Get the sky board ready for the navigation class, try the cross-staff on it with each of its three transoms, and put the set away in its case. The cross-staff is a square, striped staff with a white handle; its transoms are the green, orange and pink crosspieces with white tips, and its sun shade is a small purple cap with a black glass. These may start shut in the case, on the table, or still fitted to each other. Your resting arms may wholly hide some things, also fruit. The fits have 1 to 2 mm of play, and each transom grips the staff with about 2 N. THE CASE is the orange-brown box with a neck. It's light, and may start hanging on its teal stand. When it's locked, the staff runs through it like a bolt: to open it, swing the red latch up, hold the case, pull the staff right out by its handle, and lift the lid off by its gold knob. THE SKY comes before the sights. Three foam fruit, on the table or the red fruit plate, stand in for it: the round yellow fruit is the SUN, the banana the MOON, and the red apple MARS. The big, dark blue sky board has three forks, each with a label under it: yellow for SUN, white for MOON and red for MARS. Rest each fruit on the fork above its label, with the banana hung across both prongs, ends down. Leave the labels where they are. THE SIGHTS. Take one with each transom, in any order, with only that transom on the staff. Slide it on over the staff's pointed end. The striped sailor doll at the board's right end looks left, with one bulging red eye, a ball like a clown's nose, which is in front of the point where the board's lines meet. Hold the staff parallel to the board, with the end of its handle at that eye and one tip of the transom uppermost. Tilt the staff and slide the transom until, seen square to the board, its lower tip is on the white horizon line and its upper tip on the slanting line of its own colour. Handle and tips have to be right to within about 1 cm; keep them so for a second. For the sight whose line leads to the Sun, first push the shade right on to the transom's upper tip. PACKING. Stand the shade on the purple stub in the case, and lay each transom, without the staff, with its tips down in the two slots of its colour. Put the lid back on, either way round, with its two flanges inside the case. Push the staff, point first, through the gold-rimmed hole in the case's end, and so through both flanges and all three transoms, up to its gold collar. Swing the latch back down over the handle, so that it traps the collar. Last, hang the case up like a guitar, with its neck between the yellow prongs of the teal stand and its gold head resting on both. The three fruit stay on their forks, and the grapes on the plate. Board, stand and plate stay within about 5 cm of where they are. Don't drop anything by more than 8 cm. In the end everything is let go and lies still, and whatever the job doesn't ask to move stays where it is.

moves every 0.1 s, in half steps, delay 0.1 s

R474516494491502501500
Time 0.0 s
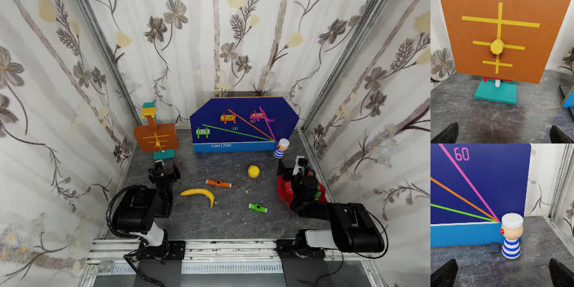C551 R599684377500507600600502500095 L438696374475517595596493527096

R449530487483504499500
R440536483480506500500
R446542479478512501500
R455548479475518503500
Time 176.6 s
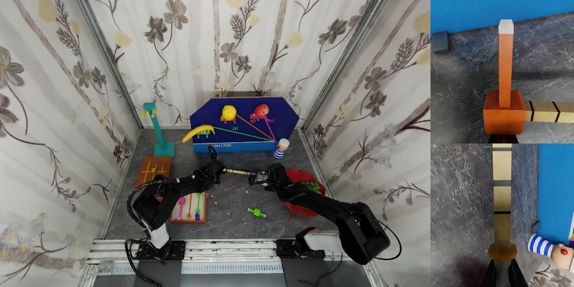C551 R572706366496572569511431572013 L502712374512576563598500482007

R479498504 L527488498503508493494
R500500500 L500500500500500500494
R500500500 L500500500
hold
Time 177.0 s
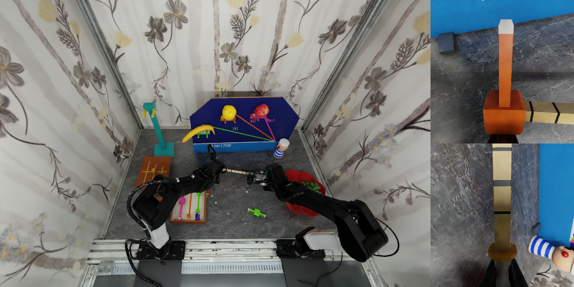C551 R571707366496572569512432572013 L501712374510576564599501484007

L505500498
L504496500500504496494
R498500499 L504490502499506493494
L506486502499508491494
R498500499 L506484502499510487494
R497502497 L506488500500508489494
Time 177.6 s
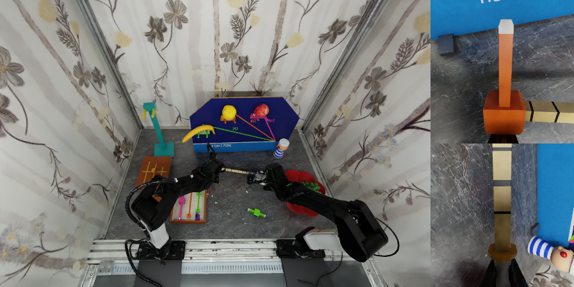C551 R570706367495571570512431571013 L500711374513576563598499482007

R497504497 L509492499499508491494
R494506498 L511494500500506494494
R489506500 L513494501500504494494
R489506500 L513494501500504494494
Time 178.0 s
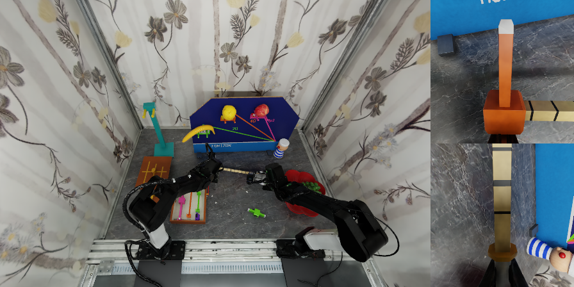C551 R569706367495571570512431571013 L499711374514577563598498481007

R486504503 L514494502500504494494
R483502504 L517494501502504494494
R481502505 L517494501502506494494
R481502505 L515494500502504494494
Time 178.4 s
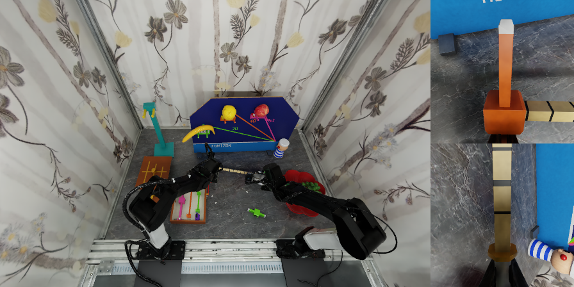C551 R568707367495571570513431571013 L499711374515577562598497481007

R481502503 L511494500
R483502504 L508496501
R481502503 L506496500
R479502504 L508496501
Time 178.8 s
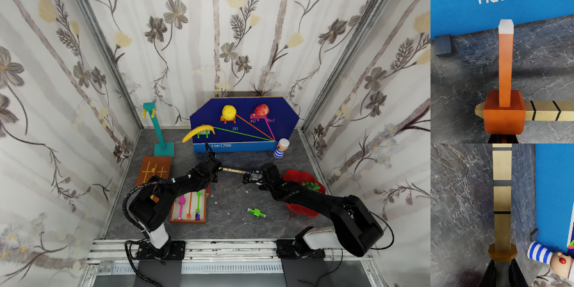C551 R565707368495571570513431571013 L500711374516577562598496480007

R481502503 L506496500
R481502503 L504498500
R480504502 L504498500
R480504502 L504498500
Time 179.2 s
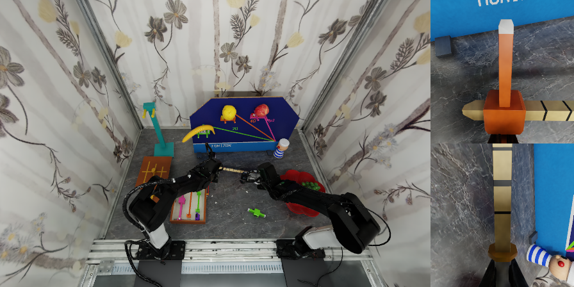C551 R563706368495571571512430571013 L500710375516576563598496480007

R480504502 L504498500
R480504500495500496490 L503498499
R480504500495500496490 L504498500
R482504501495500496490 L503500497
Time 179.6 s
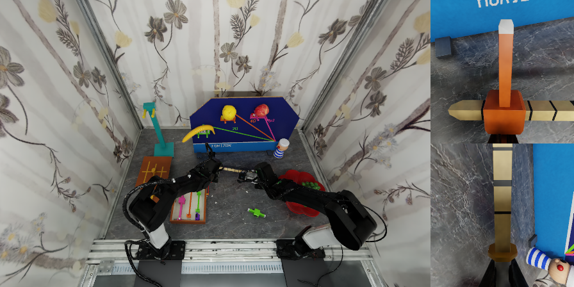C551 R559706369495571571512430571013 L500710375516576563598496480007

R483504499
R483504499
R482504501
R482506501
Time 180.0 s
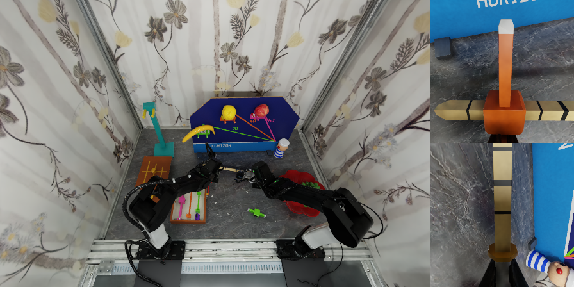C551 R557706370495571570513431571013 L501710375517576563598496479007

R482506501
R482504501
R482504501
R482504501
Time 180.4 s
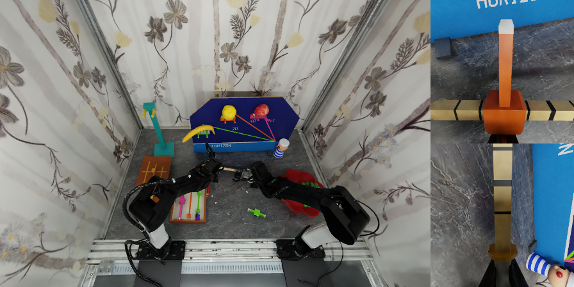C551 R555706370495571570513431571013 L501710375516576563598496479007

R482504501
R482504501
R482504501
R482504501
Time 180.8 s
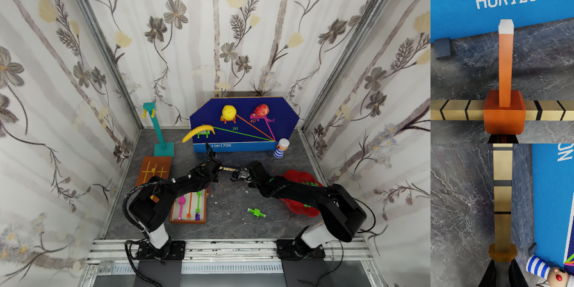C551 R552706371495571570513431571013 L501710375517575564598496479007

R481504503
R482504501
R481504503
R481504503
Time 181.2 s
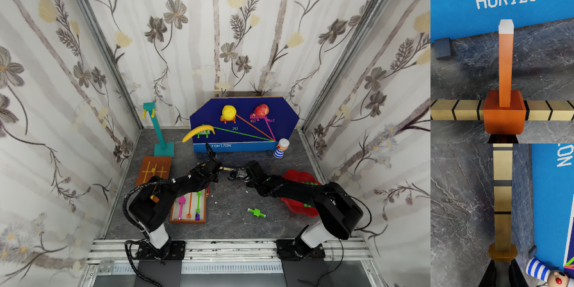C551 R550707371495571570513431571013 L501710375517575564598496479007

R481504503
R481502503
R482504501
R482504501
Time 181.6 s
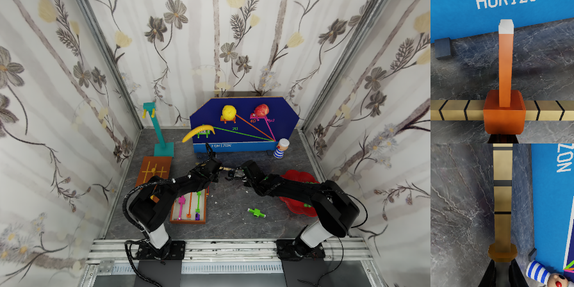C551 R547707372495571570513431571013 L501710375516575564598496479007

R482504501
R481502503
R481502503498498495490
R488502502498498495490
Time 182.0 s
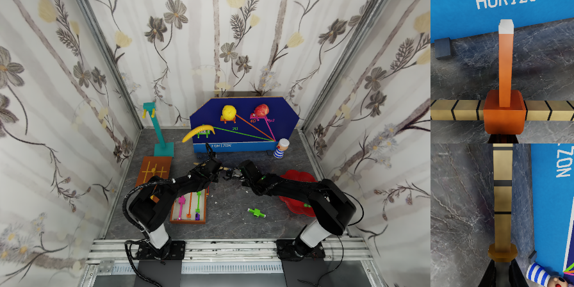C551 R544707372495571570513431571013 L501710375517575564598496479007

R493504501498498495490
R496504500498498495490
R496502500498498495490
R496502500498498495490
R496504500498498495490
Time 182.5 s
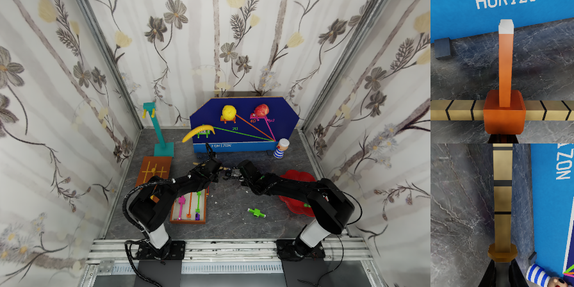C551 R544707372495572570513431572013 L501710375517575564598496479007

R496504498
R498504499
hold
L501502498498500499518
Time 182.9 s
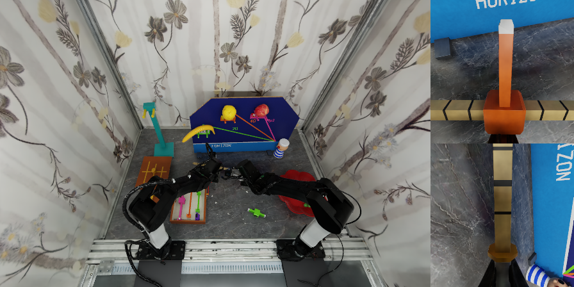C551 R543707372495572569513431572013 L501710375517575563598496479007

R501504498 L501502498498500499518
R501504498 L500500500500500500514
R505508493497498492490 L491498505
R505508493499498493490 L479470483
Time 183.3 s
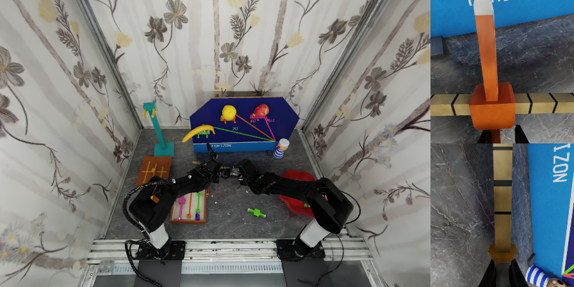C551 R543706373495571570514431571013 L503710374519576562597494477024

R505508493499498493490 L469442461
R507508494499498493490 L461436438499494502500
R513512495497500492490 L461440432498490504500
R516520487491498490490 L453468448497482507500
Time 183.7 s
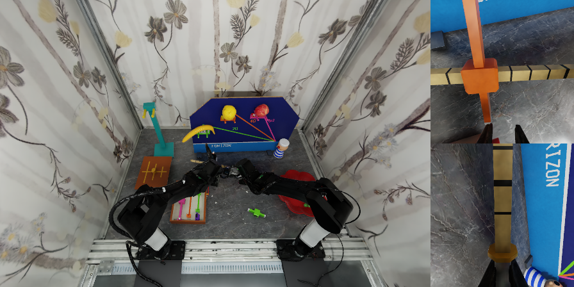C551 R541704374493569572515429569013 L502703365524577559596491472024

R520526483490498487490 L437502448489476515500
R519526482490498487490 L430518445487472516500
R518526484489498489490 L429518438488470519500
R515522485491498490490 L437508463496470516500
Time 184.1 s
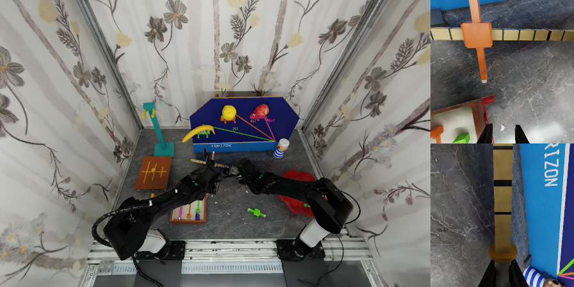C551 R541704374494569572514429569013 L500702351523582552596489474024

R512518488494498493490 L439504466497468516500
R508514490495498496490 L434506461497468518500
R507510494 L429510446494468519500
L436506467499470519500
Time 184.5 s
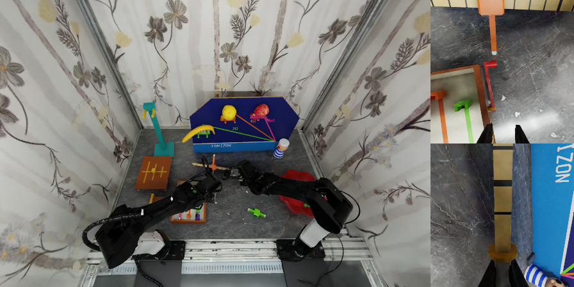C551 R543707372496572570511431572013 L497703340520587546597489479024

L435506468499468519500
L433510463498468521500
L431510452496468520500
L436506467500472520500
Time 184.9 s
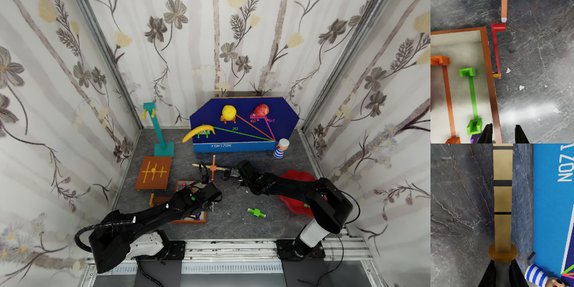C551 R543707372496572569511431572013 L493705329515591539598490485024

L439504479503472519500
R496498500 L443504487505472519500
R497498501 L446504488505474519500
R497498501 L448502494507476518500
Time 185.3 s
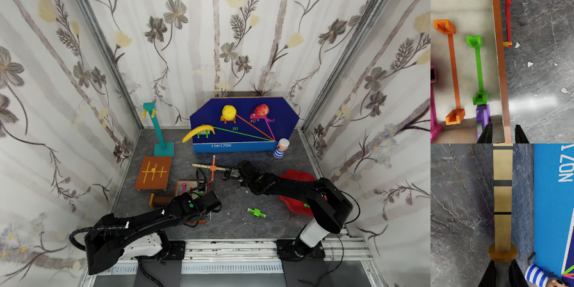C551 R543707372496572569511431572013 L490706320511594533599492490024

L452502501510478517500
R497498501 L454500507511480515500
R499498502 L459498511511482515500
L460498513511482515500
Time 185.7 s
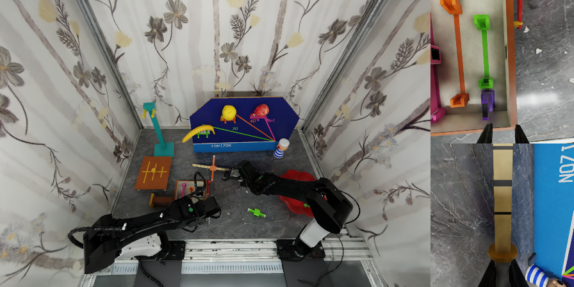C551 R543707372496572569511432572013 L488706315508595530600493494024

L462500512511484515500
R497496501 L463500511511484515500
R497496501 L465498516514486514500
R499498502 L467498521514486514500
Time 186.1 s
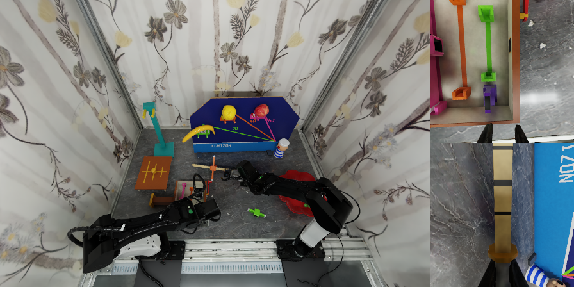C551 R543707372496572569511432572013 L487707313507596529600494496024

R499496502 L468498525514488514500
L469498528514488512500
L471498529516490513500
L471496529516490513500
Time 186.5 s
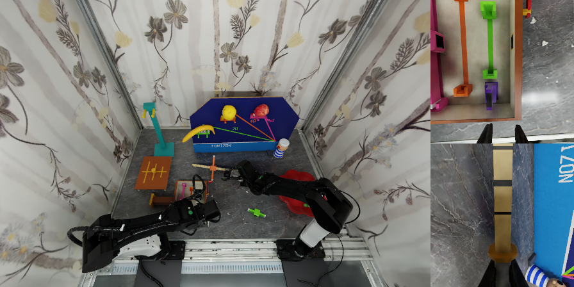C551 R543707372496572569511432572014 L487707312506596528600494497024

L473496528514490512500
L478494526513492510500
L484496522511494509500
L491496516508496506500
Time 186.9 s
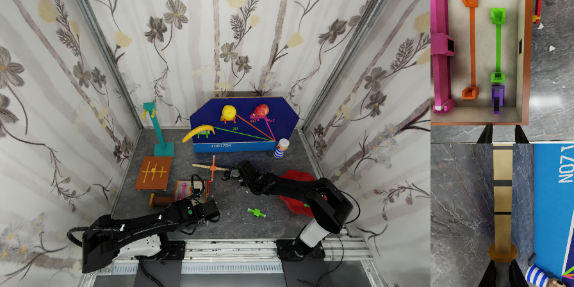C551 R543707372496572569511432572014 L484707314502595532600498500024

L495498511507498505500
L500498506
hold
hold
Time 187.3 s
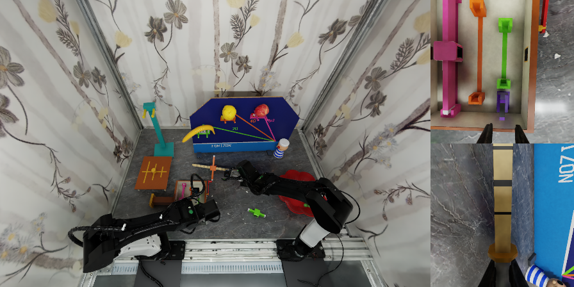C551 R543707372496572569511432572014 L483707315499594535600501501024

L503498499
L503498499
L503498499
L503498499
hold
hold
hold
L503498499
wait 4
L501516503499502497500
L502530505498504499500
L500542506
L498540504497506501500
